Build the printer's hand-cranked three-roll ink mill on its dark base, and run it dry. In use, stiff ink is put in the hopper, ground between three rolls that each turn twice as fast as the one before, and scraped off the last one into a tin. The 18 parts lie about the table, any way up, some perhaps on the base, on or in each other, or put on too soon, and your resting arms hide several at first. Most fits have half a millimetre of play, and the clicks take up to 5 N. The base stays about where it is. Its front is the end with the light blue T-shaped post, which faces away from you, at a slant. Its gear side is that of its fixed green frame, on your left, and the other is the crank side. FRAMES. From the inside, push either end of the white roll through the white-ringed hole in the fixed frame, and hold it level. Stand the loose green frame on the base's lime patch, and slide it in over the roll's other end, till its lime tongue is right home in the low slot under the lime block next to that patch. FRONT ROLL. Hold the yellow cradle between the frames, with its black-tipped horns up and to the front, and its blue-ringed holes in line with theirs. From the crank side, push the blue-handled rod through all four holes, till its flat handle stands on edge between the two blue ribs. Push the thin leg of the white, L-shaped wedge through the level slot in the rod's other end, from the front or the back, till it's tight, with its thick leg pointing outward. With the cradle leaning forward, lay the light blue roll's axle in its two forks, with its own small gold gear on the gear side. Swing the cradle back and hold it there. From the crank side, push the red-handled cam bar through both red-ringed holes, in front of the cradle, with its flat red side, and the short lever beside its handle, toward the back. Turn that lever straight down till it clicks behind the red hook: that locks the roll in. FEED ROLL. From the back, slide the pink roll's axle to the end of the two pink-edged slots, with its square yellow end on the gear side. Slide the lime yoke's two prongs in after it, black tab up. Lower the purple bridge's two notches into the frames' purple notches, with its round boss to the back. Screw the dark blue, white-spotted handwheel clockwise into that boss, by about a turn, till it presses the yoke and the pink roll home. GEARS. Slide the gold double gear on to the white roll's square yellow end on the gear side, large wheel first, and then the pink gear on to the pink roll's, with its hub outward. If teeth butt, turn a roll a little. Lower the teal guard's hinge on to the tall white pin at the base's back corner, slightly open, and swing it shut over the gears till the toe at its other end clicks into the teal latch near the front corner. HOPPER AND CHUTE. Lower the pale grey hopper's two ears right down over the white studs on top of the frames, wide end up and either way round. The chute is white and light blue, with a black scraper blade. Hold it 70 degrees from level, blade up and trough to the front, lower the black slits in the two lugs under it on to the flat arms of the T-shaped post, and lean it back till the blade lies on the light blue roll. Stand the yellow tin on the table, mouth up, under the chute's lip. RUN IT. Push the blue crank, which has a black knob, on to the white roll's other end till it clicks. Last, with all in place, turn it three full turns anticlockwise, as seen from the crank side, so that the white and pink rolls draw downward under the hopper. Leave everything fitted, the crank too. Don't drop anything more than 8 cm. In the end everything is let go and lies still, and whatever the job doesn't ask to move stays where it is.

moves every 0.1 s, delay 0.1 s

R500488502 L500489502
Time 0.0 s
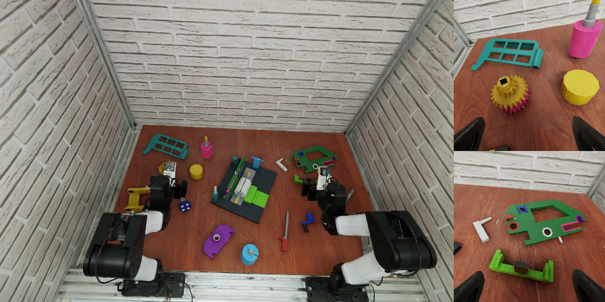C552 R596705374505539592600491498093 L447705372498545589599515494093

R500477504 L500478504
R500463504499498498500 L500464504499501501500
R501454504497497497500 L500452504499503502500
R501468497490493494500 L499463496492506505500
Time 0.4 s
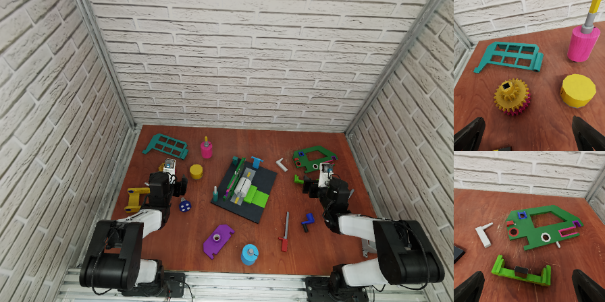C552 R596697375505538592600490499093 L447698373498545589599515494093

R502485490482490491500 L499479489485510507500
R501504482476486490500 L498497481480513508500
R499511476474484489500 L500505476477515508500
R497510471475481491500 L502505471478517507500
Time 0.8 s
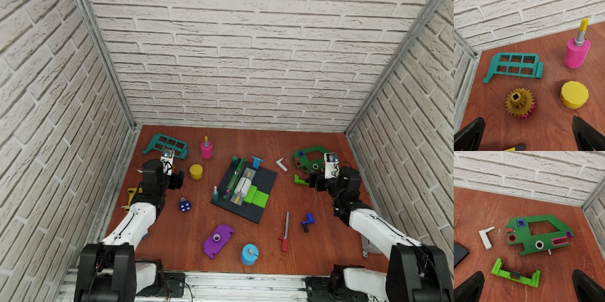C552 R597687375502544590599484505093 L446688373501550586597520487093

R495506467476480492500 L505501469479519506500
R493501463477478494500 L506497465480520504500
R490498460478477496500 L508495462481521502500
R488494454479476499500 L510492458482522500500
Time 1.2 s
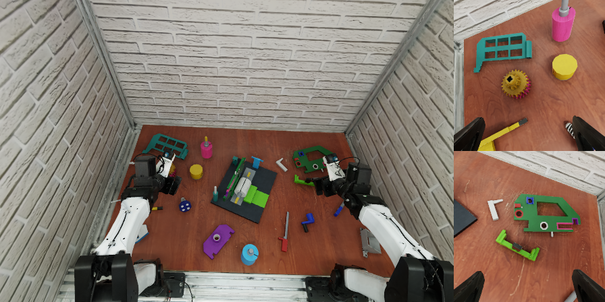C552 R598688366493565575594479527093 L445688365510569572592522467093

R485492449479475501500 L513489454482522498500
R483489447482476503500 L515487454484521496500
R481488451485479505500 L516486457487519494500
R481490456487482506500 L515487462489516494500
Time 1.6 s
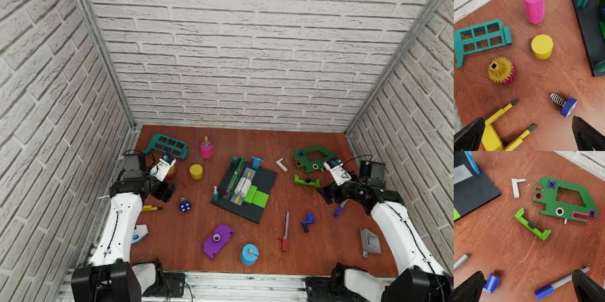C552 R597684355481577561587484547093 L446685354521579557584515448093

R483491463489485506500 L514488467491513494500
R485491469492487506500 L513488474494511494500
R487490474494490505500 L511488478496509494500
R488489479496492505500 L510488482497507495500
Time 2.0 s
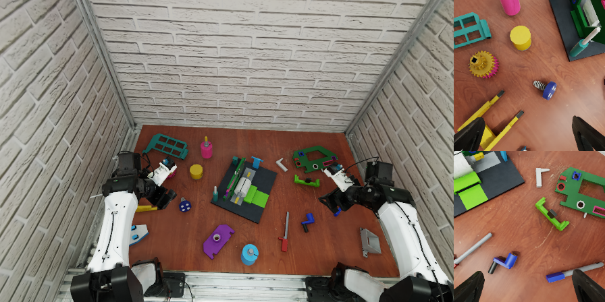C552 R594682346471582550581493559093 L449683347530583547578507438093

R489488483497493505500 L509487485498506495500
R491489485498494505500 L508487487499505496500
R491489486498494505500 L507487488500504496500
R491490486498494504500 L507487489500504496500
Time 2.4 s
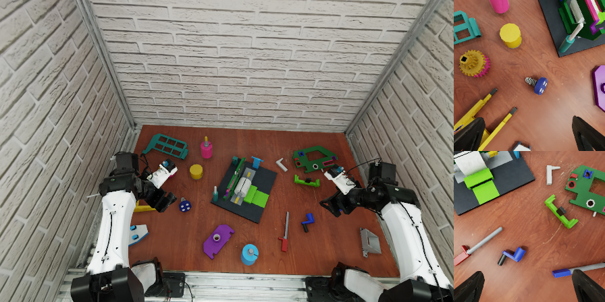C552 R593681342467583545578496563093 L450682343534584543575503434093

R491489488499495504500 L507487490500504496500
R492491490500496504500 L506488492500503496500
R493492493500497504500 L505490494501502496500
R494492495500498503500 L505492495501501497500
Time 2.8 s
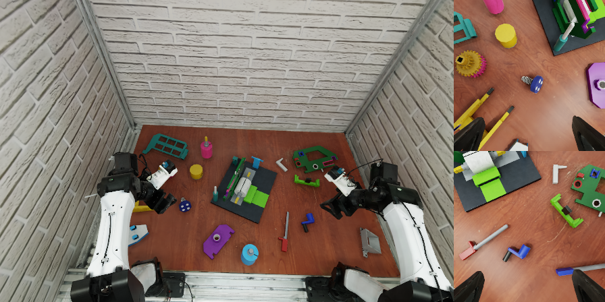C552 R592680339465583543576498565093 L450681341536584541574501432093

R494493496500498503500 L504492496501501497500
R495493496501498503500 L505492497501501497500
R495493496501498503500 L505492497501501497500
R496494497 L504492497
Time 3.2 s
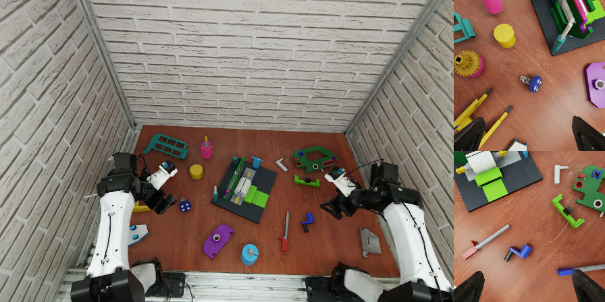C552 R592679339464583543576499565093 L451680341537584540573500432093

R497495498 L502494498
R498498499 L501497499
hold
hold
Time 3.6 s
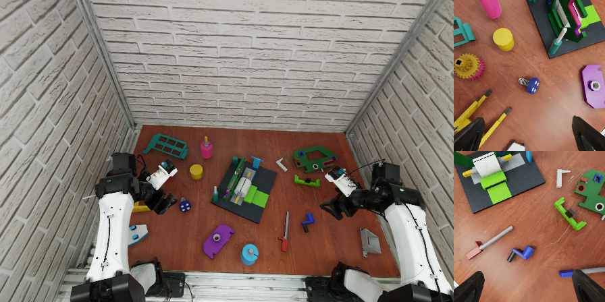C552 R591678338462582543575500566093 L452679340539582541573500432093

hold
hold
R501489501
R502478501500498499500
R493482514500495500491
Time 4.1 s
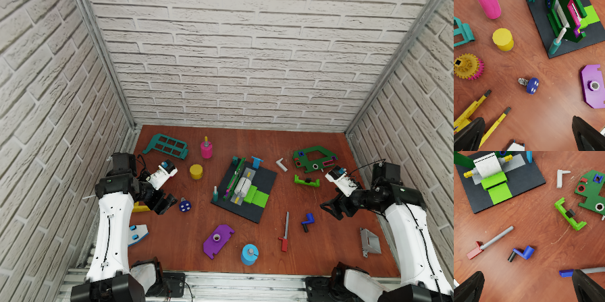C552 R591676338462582544575499566093 L452678340539582541573500432093

R484497524499492500491
R478513527496491501495
R474517530498492501500
R473514533501494500500
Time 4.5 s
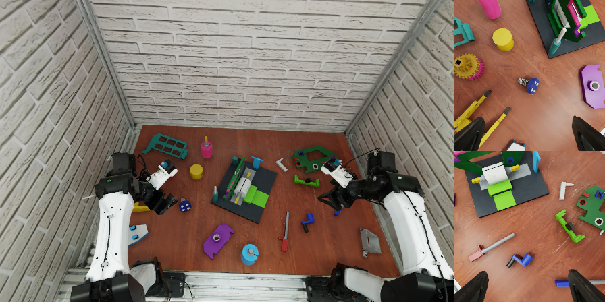C552 R586674344458582539568500573085 L452678340539582541573500432093

R473513534503495500500
R472515534503496499500
R471517533503496499500
R471518531503497499500
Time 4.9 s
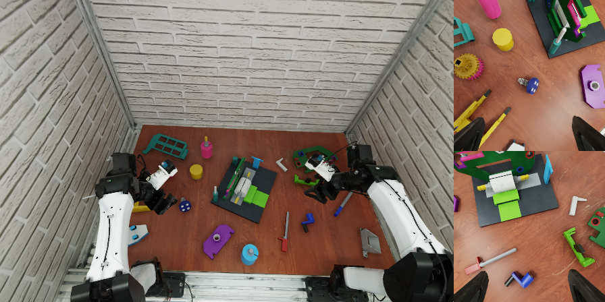C552 R576678352452581535560501580085 L452679340539582541573499432093

R469519528503497499500
R468520526503497499500
R467521524502497499500
R466524521502497499500
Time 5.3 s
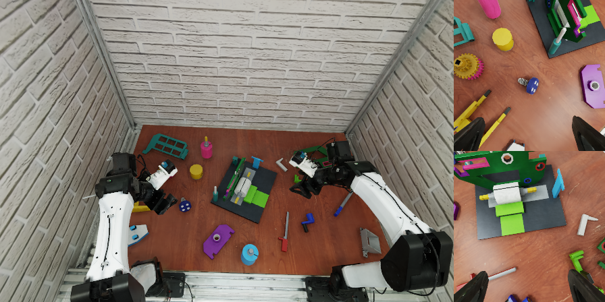C552 R564683358449580532553501585085 L452679340539582541573499432093

R465524519502498499500
R465523518502498499500
R464526515502498499500
R464528513501498500500
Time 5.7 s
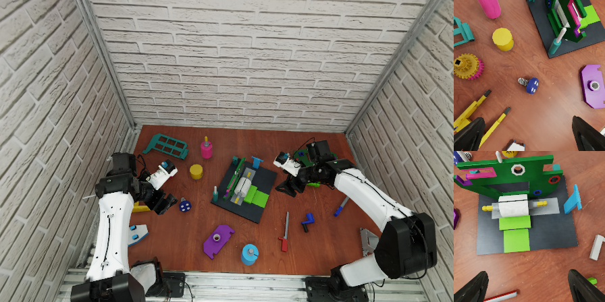C552 R552689361446579528547500588085 L452679340539582541573499432093

R464527511502498500500
R465528509501499500500
R469528507501500499500
R473527506501500499500
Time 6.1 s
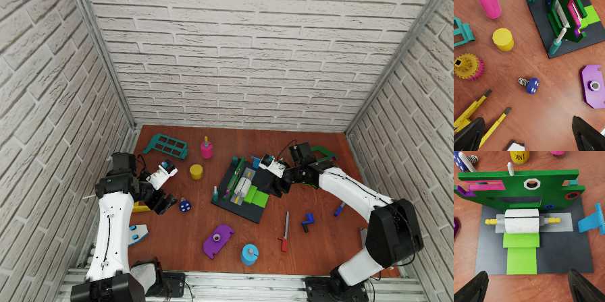C552 R540694363442578525541500591085 L452679340539582541573500432093

R479525506
R486522505
R490522505500503498500
R492522505500503498500
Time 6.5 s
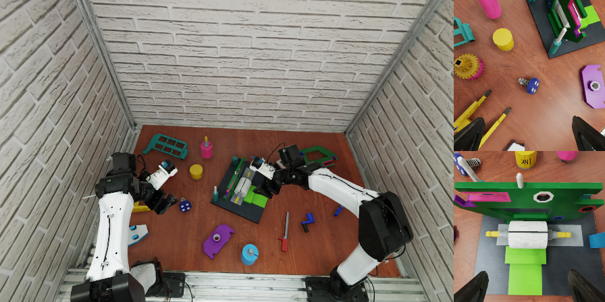C552 R533698364441577525539500592085 L452679340539582541573500432093

R493524504499502498500
R494523503499502497500
R494522503499502497500
R494521502499503497500
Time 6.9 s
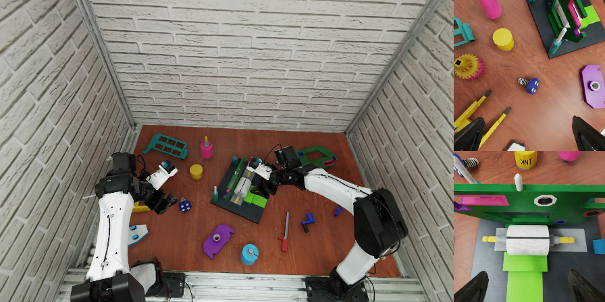C552 R531701365441577525538500592085 L452679340539582541573500432093

R494521503499503498500
R496519503500503498500
R498517503500503498500
R499516501499503497500
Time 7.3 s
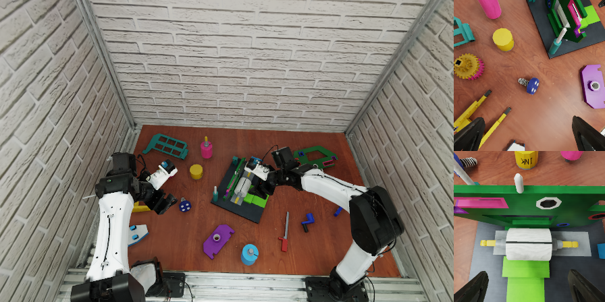C552 R529702365440576525538500592085 L452679340539582541573500432093

R500516500499502497500
R500517500499502497500
R501516500499502497500
R501514499499502497500
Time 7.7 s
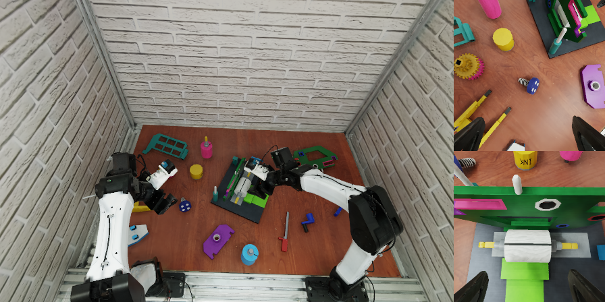C552 R529704365441576526539499592085 L452679340539582541573500432093

R501509500
R501503501
hold
hold
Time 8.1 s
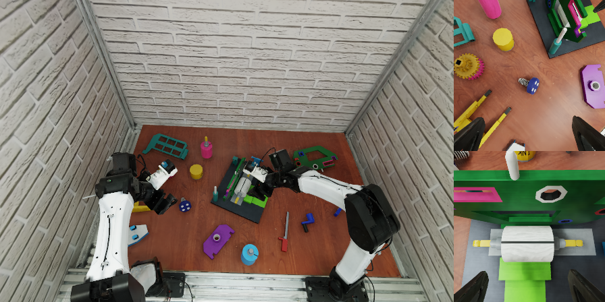C552 R529707365443578526540499592085 L452679340539582541573500432093

hold
hold
R493508502499500500500
R486516505498500499500
R483520506
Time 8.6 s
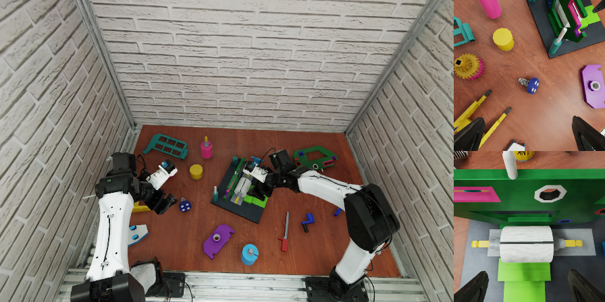C552 R528708365443578526540499591085 L452679340539582541573500432093

R483515508
R485502511503500502500
R487495514504501503500
R489492513504500503500
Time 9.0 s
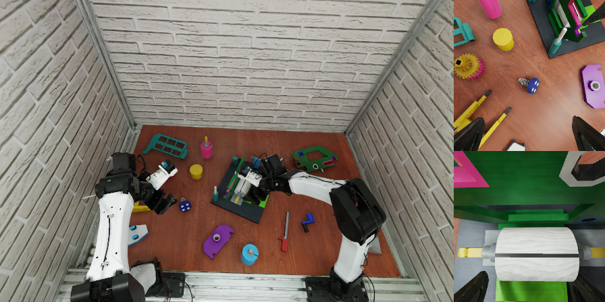C552 R525716365445581522540502592085 L452679340539582541573500432093

R492492510503500502500
R494492508503500502500
R494492506
R494492506
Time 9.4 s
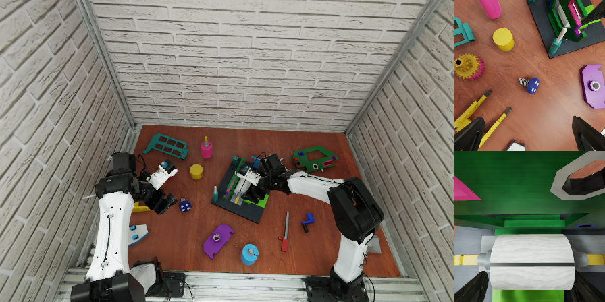C552 R524716366445580523540502591085 L452679340539582541573500432093

R495493505
R496493505
R497495504
R499497502
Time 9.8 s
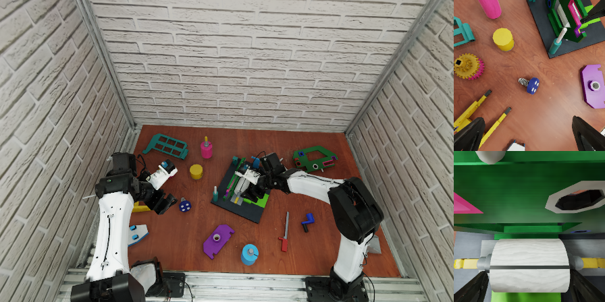C552 R523715367444579525540500592085 L452679340539582541573500432093

hold
R500500500500500499469
R500500500500500499469
R500500500500500499484
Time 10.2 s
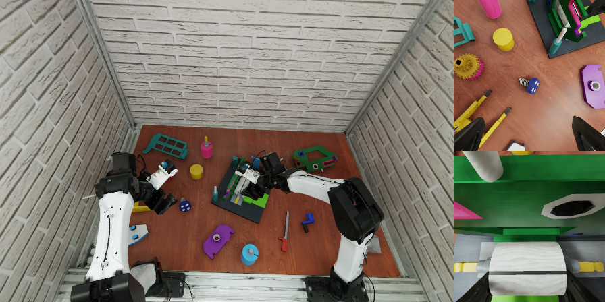C552 R523714368443579525540500591068 L452679340539582541573500432093

R500500499499500500489
R500500499499500500489
R500500499500500500489
R500496499
R500492499
R500483499
R500473500
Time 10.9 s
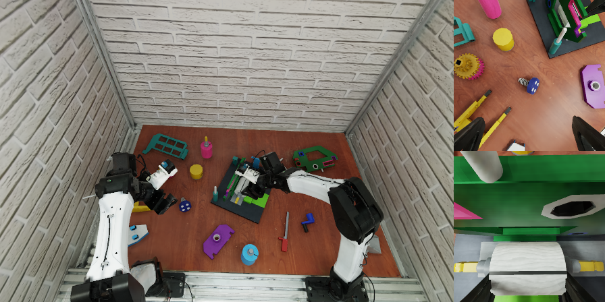C552 R523714368444579525541500591066 L452679340539582541573500432093

R500474500
R500476501
R500479500503500502490
R499480501503500502490
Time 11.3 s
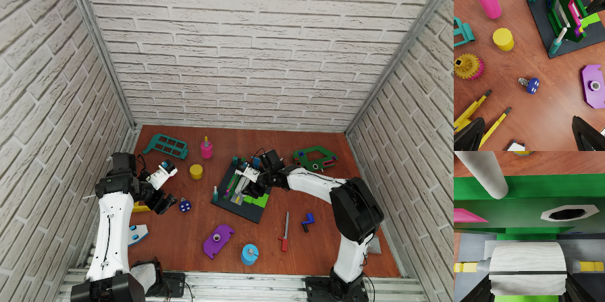C552 R523713367446581522541502591066 L452679340539582541573500432093

R498479503504500503490
R498479504504500503490
R497481504504499503490
R498487503503500503490
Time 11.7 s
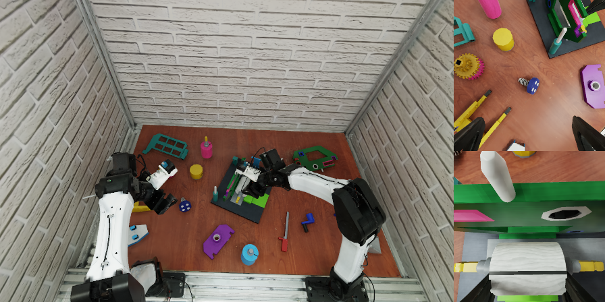C552 R523710367445580523541501591066 L452679340539582541573500432093

R499495501
hold
R500503499
R500503499
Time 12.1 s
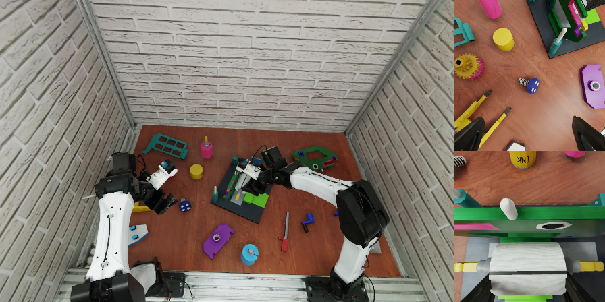C552 R523707368444579525541499591066 L452679340539582541573500432093

R500503499
R500503499
R501504498
R501504498
R501504498
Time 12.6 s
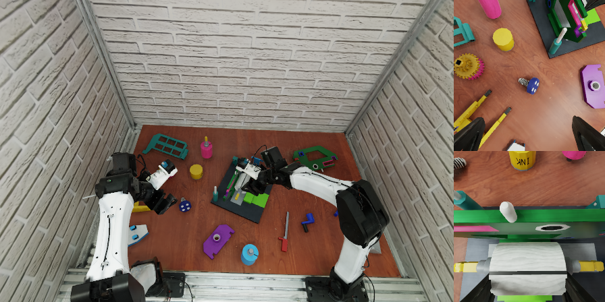C552 R522707368444578526541499591066 L452679340539582541573500432093

R500502499
R500502499
R500502499
R513497503499499500490
R526491507
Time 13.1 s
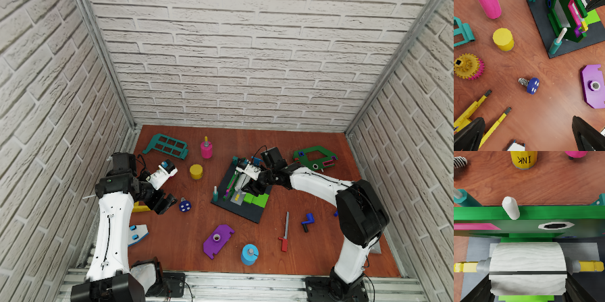C552 R522707368443578525540500592066 L452679340539582541573500432093

R527478511499496503490
R522464514500493506490
R510451514501489509490
R501457509502489508490
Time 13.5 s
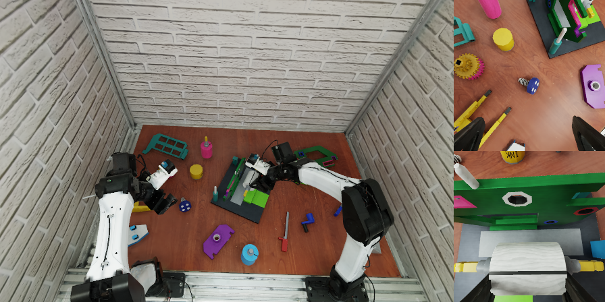C552 R531703372441577523541504591066 L452679340539582541573500432093

R500459504500489508490
R502463500498489508490
R504457502497488510490
R504468503498491508490
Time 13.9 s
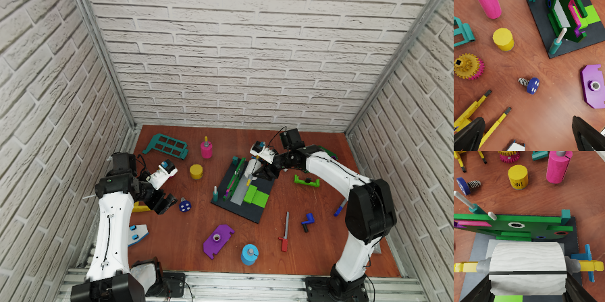C552 R532689376432571520533504594066 L452679340539582541573500432093

R505472501497491508490
R504477496495490508490
R505469498496489510490
R502474498497491508490
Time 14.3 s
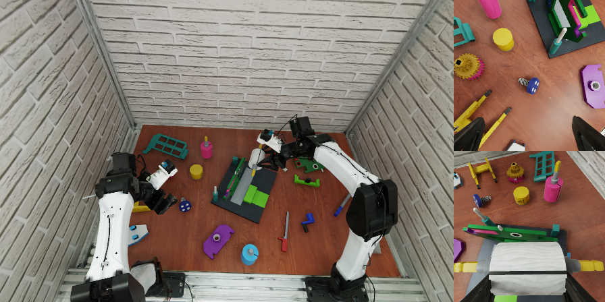C552 R534677379425564517527505596066 L452679340539582541573500432093

R506472497497492509490
R507472495497492509490
R509467497497492510490
R507475497497494508490
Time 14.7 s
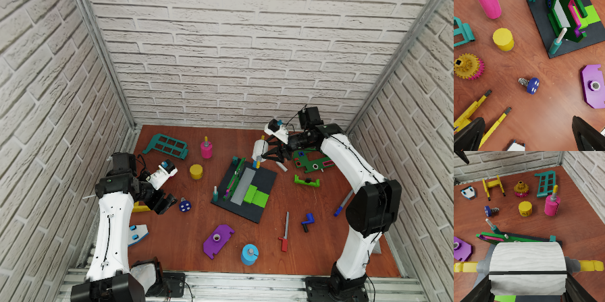C552 R537665381419556515521505598066 L452679340539582541573500432093

R509474496498495507490
R512475495498495506490
R516468498499496506490
R513476498499496505490
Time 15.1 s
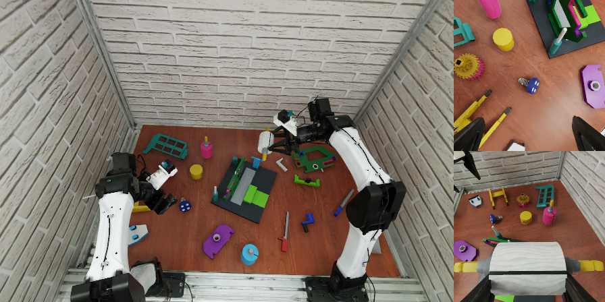C552 R540655382415550515518503598066 L452679340539582541573500432093

R518487500498501498490 L499487499
R522497503498505491490 L497474499499499499500
R522507508497508487490 L505465506497496496478
R521515510498510484490 L513467511494494492478
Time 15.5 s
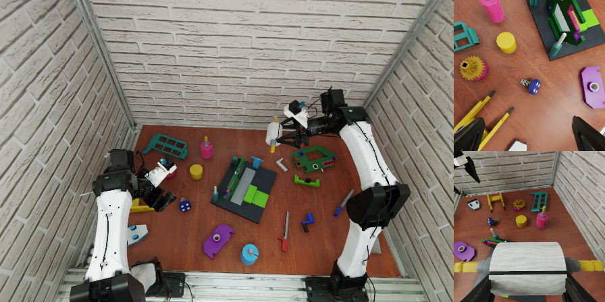C552 R546646384415550519521498598066 L451673342538582543573501432089

R520523511496510483490 L521474513491492489487
R518527512497511482490 L527479515489491486500
R516525514498511482490 L530480517488489485500
R515524515500511482490 L531480518488488485500
